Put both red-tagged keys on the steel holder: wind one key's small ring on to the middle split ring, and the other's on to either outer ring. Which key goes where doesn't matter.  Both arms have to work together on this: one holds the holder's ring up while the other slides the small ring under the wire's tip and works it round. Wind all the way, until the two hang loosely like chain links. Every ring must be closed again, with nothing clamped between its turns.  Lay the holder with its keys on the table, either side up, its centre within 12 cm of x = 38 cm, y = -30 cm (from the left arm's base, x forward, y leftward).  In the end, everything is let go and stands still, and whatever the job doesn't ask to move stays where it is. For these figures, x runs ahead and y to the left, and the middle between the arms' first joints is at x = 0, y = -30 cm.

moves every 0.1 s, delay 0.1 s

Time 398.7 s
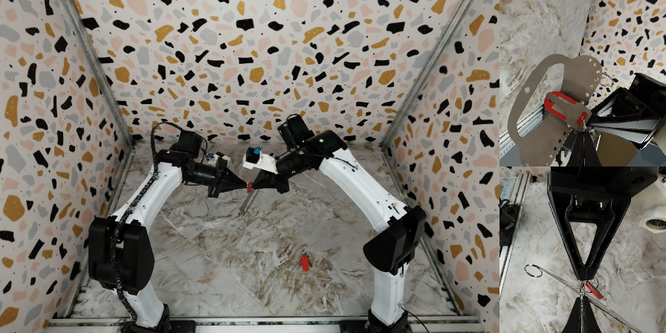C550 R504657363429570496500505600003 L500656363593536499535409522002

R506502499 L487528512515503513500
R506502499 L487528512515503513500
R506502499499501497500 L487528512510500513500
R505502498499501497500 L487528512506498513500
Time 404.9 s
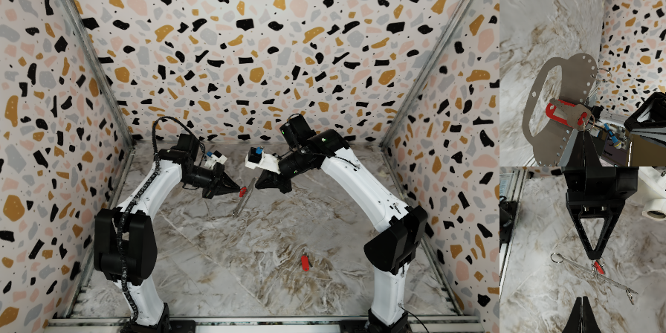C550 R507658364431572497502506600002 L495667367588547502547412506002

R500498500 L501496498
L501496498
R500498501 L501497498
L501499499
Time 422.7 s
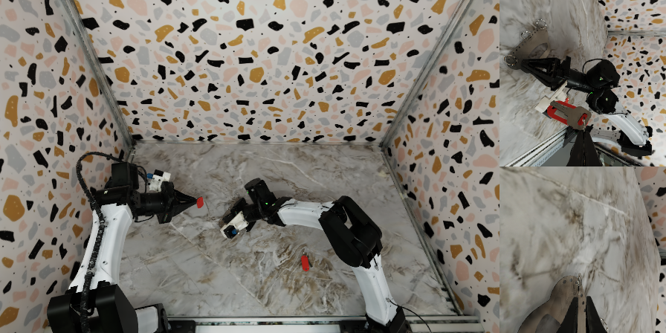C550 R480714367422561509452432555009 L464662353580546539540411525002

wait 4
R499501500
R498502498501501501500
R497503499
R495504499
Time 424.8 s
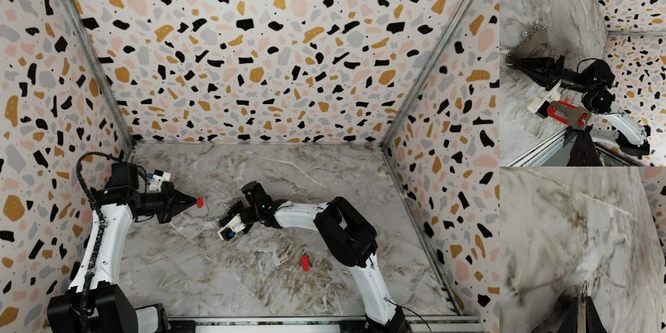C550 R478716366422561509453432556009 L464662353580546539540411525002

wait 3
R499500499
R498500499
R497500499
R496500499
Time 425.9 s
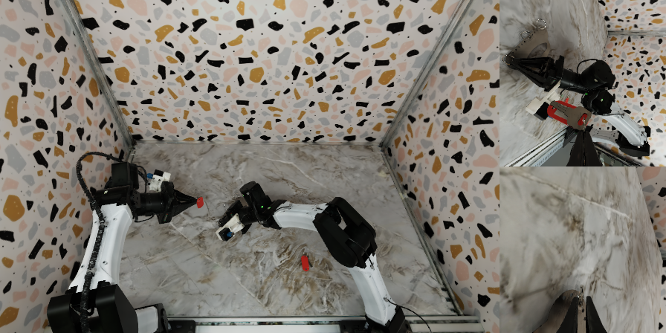C550 R477716366422561510453431556009 L464662353580546539540411525002

R500502500
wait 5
R500500501
R500501501
R500501501500500500492
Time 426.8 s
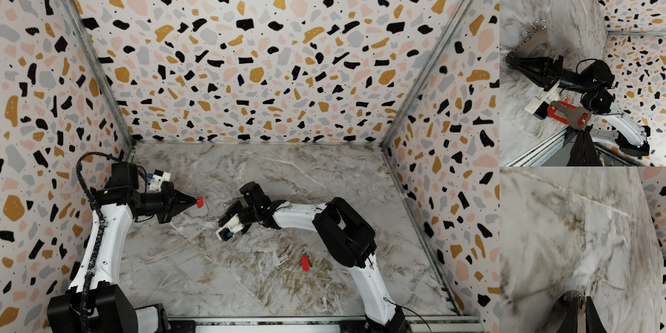C550 R477716366422561510453431556006 L464662353580546539540411525002

R500501500500500500492
hold
hold
hold
hold
hold
hold
hold
R501501500500500500506
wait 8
R501501500499500500490
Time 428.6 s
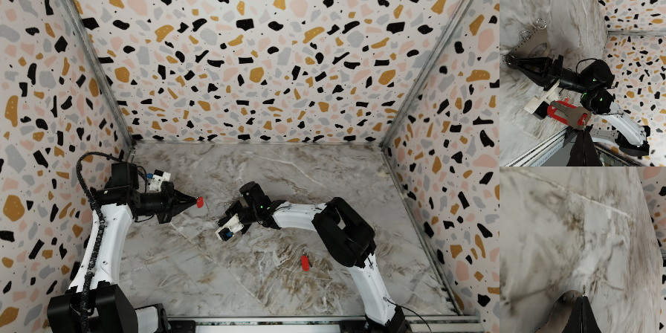C550 R476716366421561510453431555002 L464662353580546539540411524002

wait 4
R502493500
R503484502
R505477503
R507469506
R509463508
R510456510
R509450511503498502499
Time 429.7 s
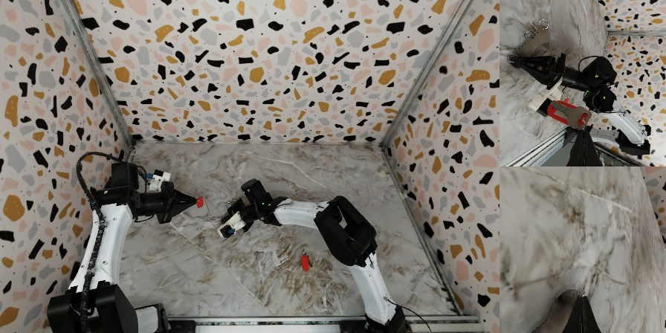C550 R480715368423564508452435559002 L464662353580546539540411524002

R507446511504497503499
R507445510505497503499
R508447509504497503499
R506456504504497503499
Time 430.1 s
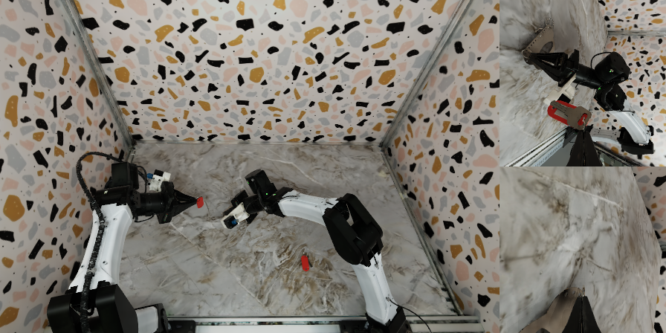C550 R482707372423564509453435559002 L464662353580546539540411524002

R503463501504497503499
R501469498504496503499
R500471498504497503499
R499470498504497503499
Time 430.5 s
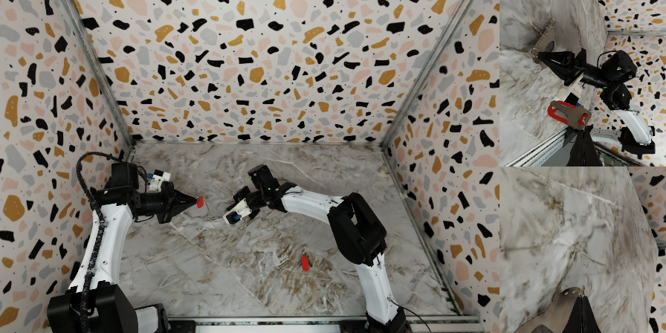C550 R484706373424564509452435559002 L464662353580546539540411524002

R498469499504497503499
R497471500504497504499
R497478500503498503499
R499491500
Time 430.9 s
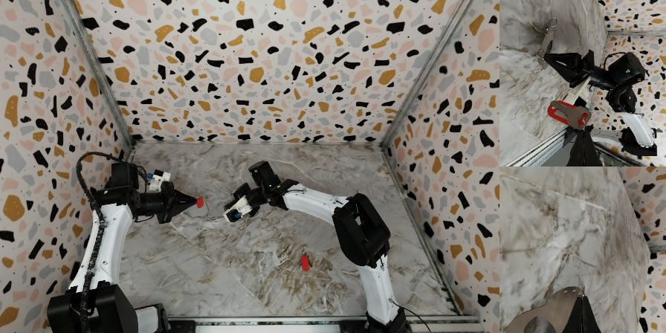C550 R483698373421561509453431556002 L464662353580546539540411524002

R501502499
R501505500
R501505500
R500505501
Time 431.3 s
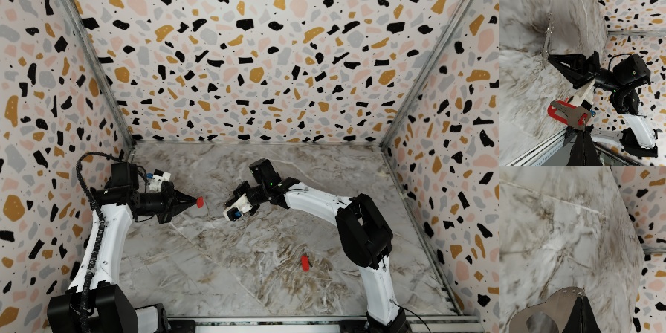C550 R483697373421561509453431555002 L464662353580546539540411524002

R500505501
R500504501
R500504501
R500504501
R500504501
R500504501
R500504501
R500504501
R500504501
R500504501
R500504501
R500503501
R500503501
hold
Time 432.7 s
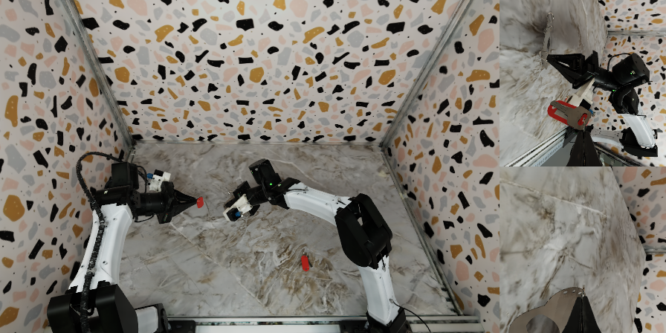C550 R483698373421561508453432556002 L464662353580546539540411524002

hold
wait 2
R504492501495504500499
R507486501490507499499
R511480500484510498499
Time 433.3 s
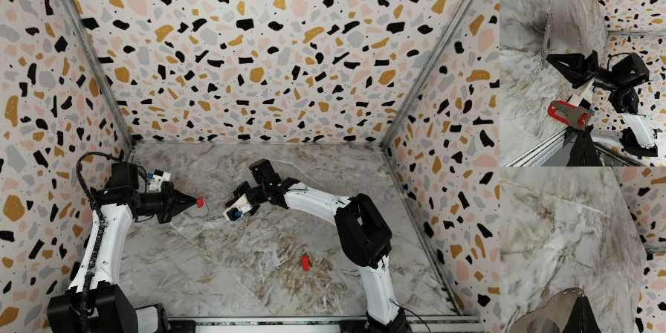C550 R483697373422562508454433558002 L464662353580546539540411524002

R513476498481511497499
R514475495479512497499
R515474491479512497499
R515473489478512497499
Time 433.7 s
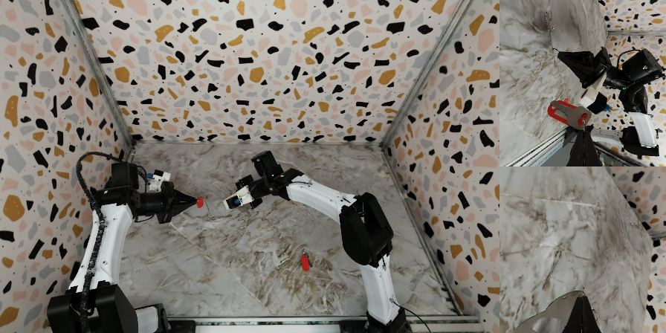C550 R487692376425566507461447575002 L464662353580546539540411524002

R515470488478512497499
R515465488478512498499
R516465487478511498499
R518468481480509498499
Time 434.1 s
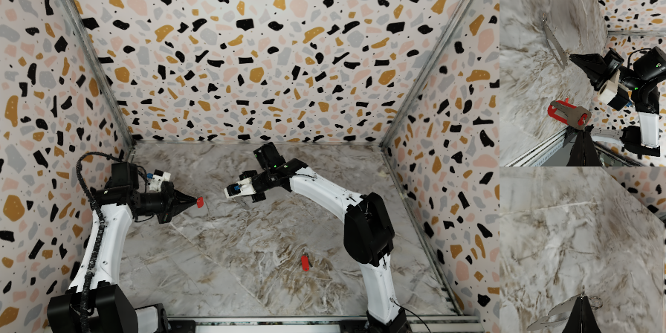C550 R490686376427568505469461587002 L464662353580546539540411524002

R519470475482508499499
R521472470484506499499
R521469468486506500499
R522467467487505501499
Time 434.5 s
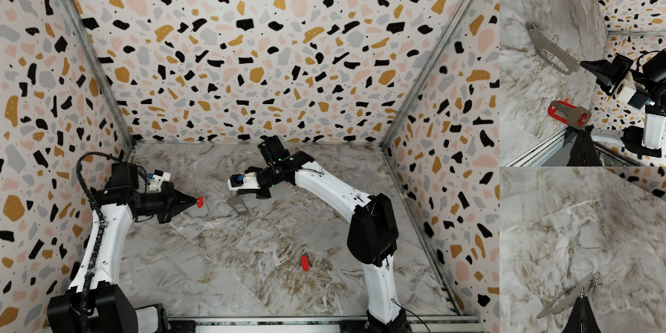C550 R494680373430571502477474594002 L464662353580546539539411524002

R522470467487505501499
R521472467486505500499
R521474467486505500499
R521475467486505500499 L515496499497503499500
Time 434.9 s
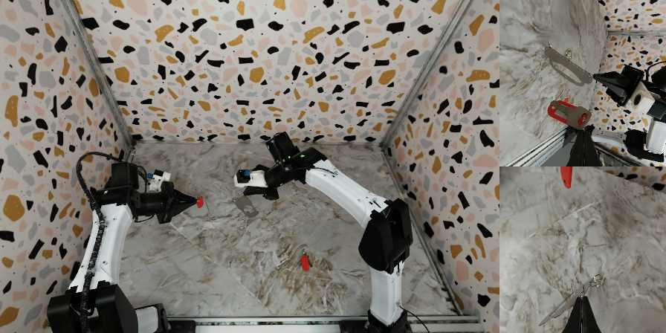C550 R500674368430572500483483597002 L464662353580546539539411524002

R522475466486505500499 L529492499493506497500
R522474466486505500499 L541488499491508496500
R522474465486505500499 L543486501489508495500
R522475465486504500499 L542487502489507495500
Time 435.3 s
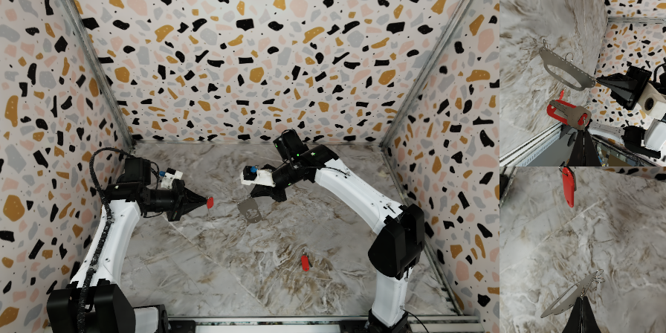C550 R505668363431572498489492599002 L475659352585546527539412526002

R523476465486504500499 L541487503488506496500
R522477465486504500499 L542487503488506496500
R522477465486505501499 L542486502488506495500
R516481469488503501499 L528490503491503497500
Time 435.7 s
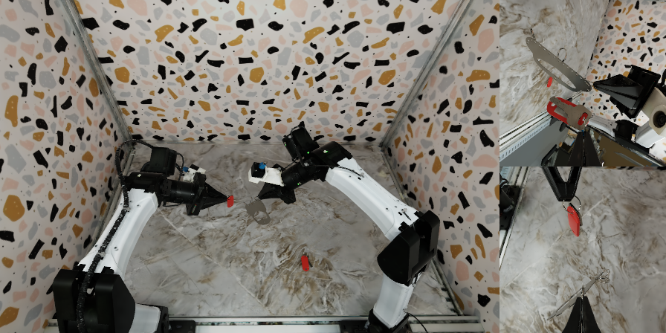C550 R510662357432573496496501600002 L489656352589544513539413532002

R511487475491501501499 L525494503492502497500
R506492480493500501499 L524496503494501497500
R504494483495499502499 L527496503495502497500
R504493485496499502499 L520495502497501498500
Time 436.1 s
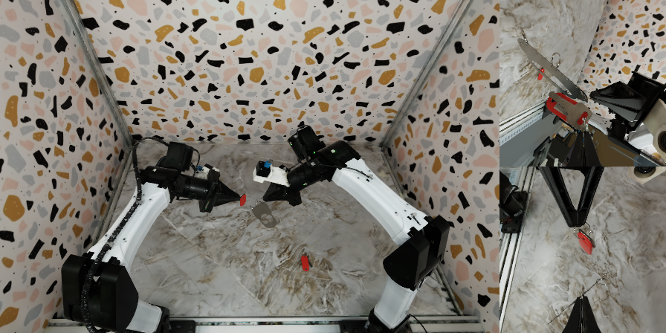C550 R512661355432573494498506600002 L498656352590543506538415536002

R504493485496498502499 L515497505
R503493487497498502499 L513498506
R502495490 L514500505
R501498494 L513503505
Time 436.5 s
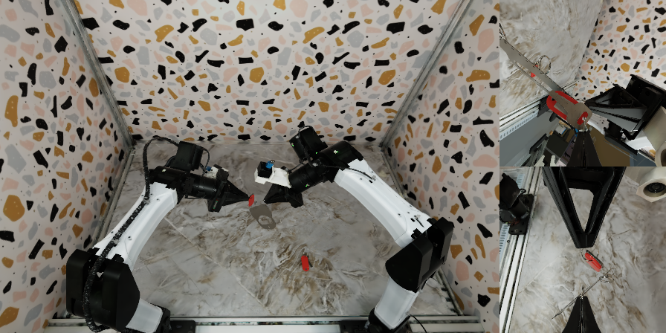C550 R513659352431571491497509600002 L502655352591541504537414536002

R501501498 L510507506
L509510506499497502500
R500502501 L508512506498497502500
R500502502 L508513506498497502500
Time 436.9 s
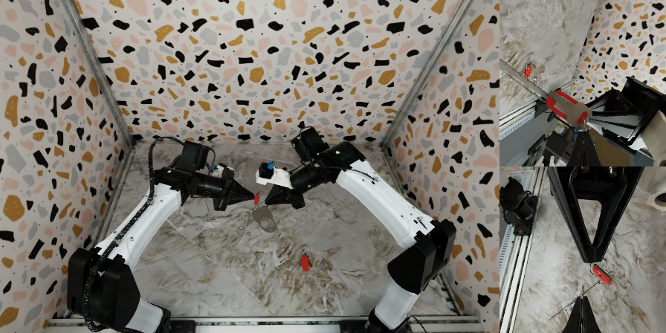C550 R513658351430571491497510599002 L505654352592540504536414536002

R500502502 L506512505499497503500
R500501501 L503510505499497503500
R499502501 L501509504499497503500
L500509505499496503500
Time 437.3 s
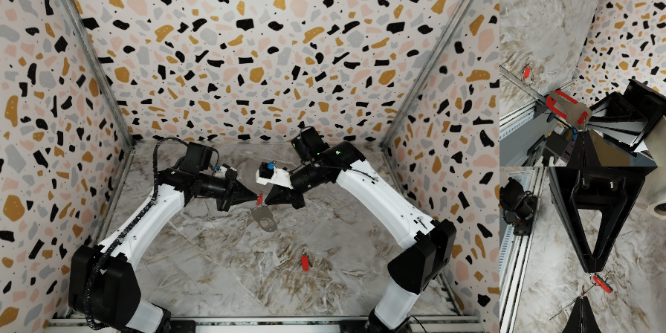C550 R513658351430571491497510599002 L507655352592540504536414536002

L500508504499497502500
L500508504499497502500
L500507503499498502500
L500505502
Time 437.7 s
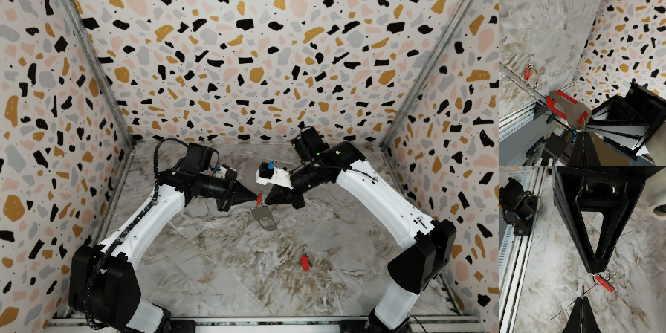C550 R513658351430571491497510599002 L507656353591541506536415538002

L500503501
R500501502
R500501502
hold
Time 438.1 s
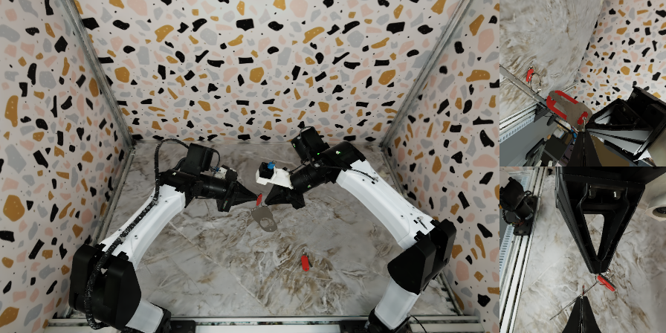C550 R513659351430571491496510599002 L507658353590543506538416538002

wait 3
L502500499501501503500
L504499498501503506500
L505499497502504509500
L505495498504504510500
L503494496504504511500
L502495496504505512500
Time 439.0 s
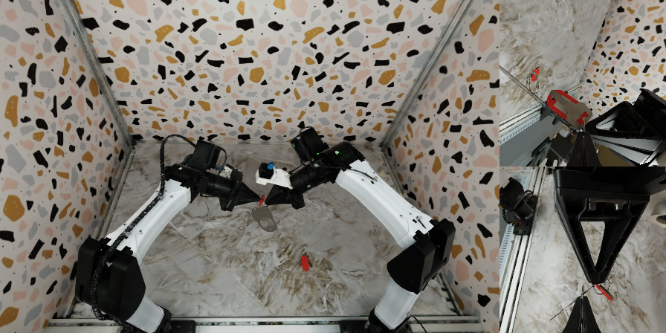C550 R513659351431571490496510599002 L510658353587550503545418535002

L501497496503505512500
L501498495503505512500
L498499495502503509500
L497499495501502506500
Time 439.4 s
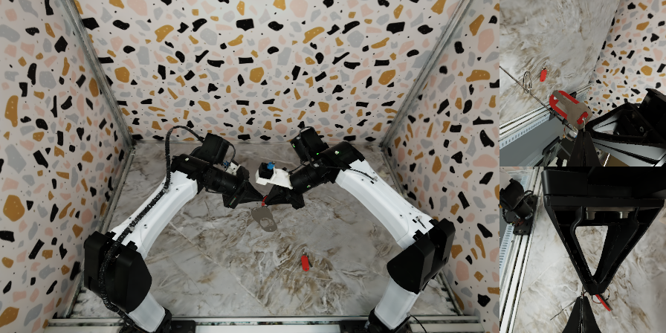C550 R513659351431571490496510599002 L511657352582558500555422531002

L496498497501501504500
L497497498
L498495498
L498495498
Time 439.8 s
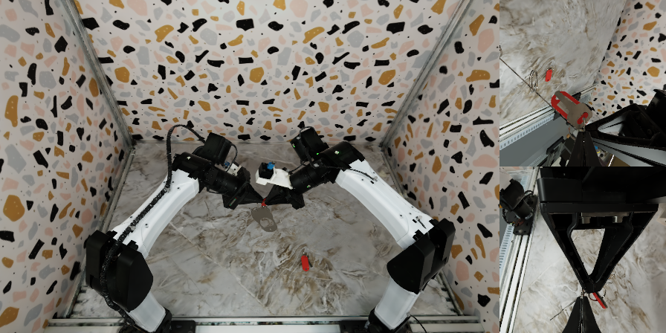C550 R513659351431571490496510599002 L511658352580560500557424531002

L499495498
L499497499
hold
hold
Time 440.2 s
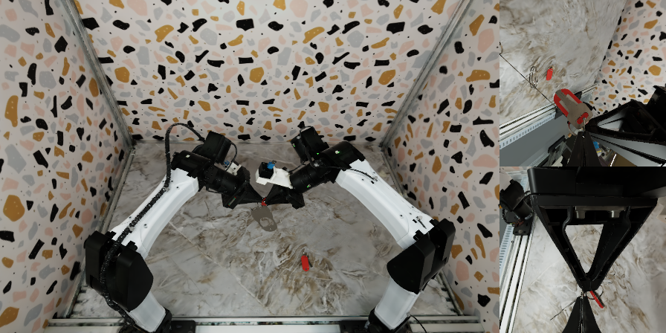C550 R513659351430571491496510599002 L510657351579561500558424530002

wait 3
L500500500
L500500498
L499500497
L499500496
L499501494
L499501493
L498501493
L498500493
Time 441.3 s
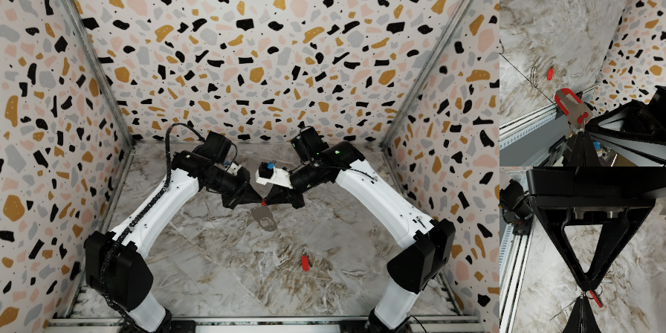C550 R513659351431571491496510599002 L510657351579561500558425530002

L498499494
L498499494
L498499494
L499498494
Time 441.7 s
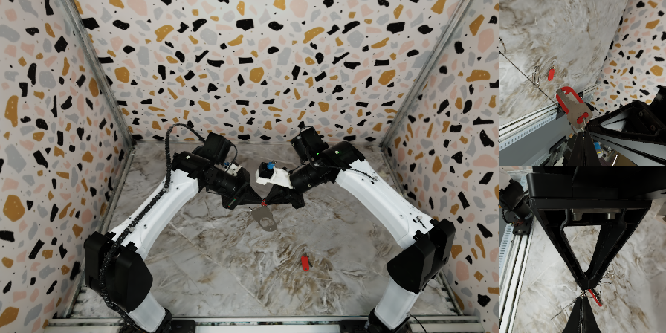C550 R513659351431571491496510599002 L510658351579562500559425530002

L500497495
L500497496
L501498496
L501498497
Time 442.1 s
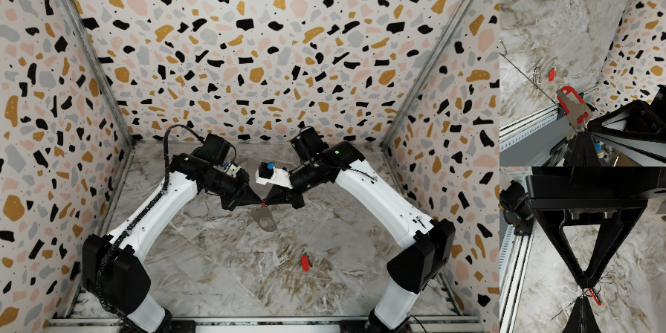C550 R513659351430571490496510599002 L510658350579561501558424529002

L501498497
L501498497
L501497497
L502496497
L502496497
L502495497
L503494497
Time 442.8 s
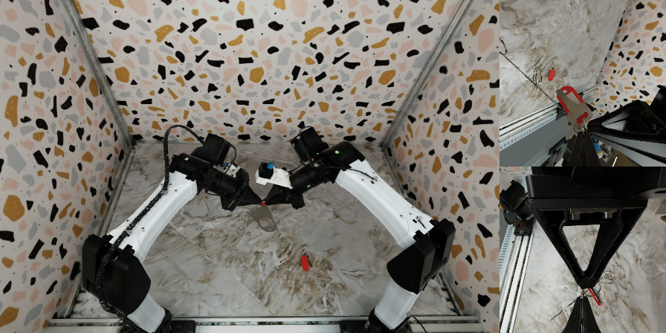C550 R513659351430571490496510599002 L510658350579561501558425530002

L503493497
L503493497
L503493498
L503493498
L503493498
